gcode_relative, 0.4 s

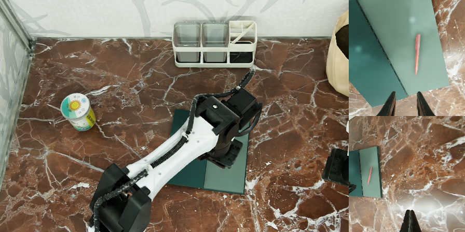R 316 -253 155, 41 26 -87, -15 -93 -34, 0. L 361 -6 76, 6 2 -100, -46 -89 -5, 30. Camera 0 -3 1043, 43 10 -90, 6 -100 -8

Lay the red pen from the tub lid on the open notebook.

T2 G91 G1 X-9.9 Y8.6 Z18.2 A-0.1 B-0.3 C-0.1 S30.0
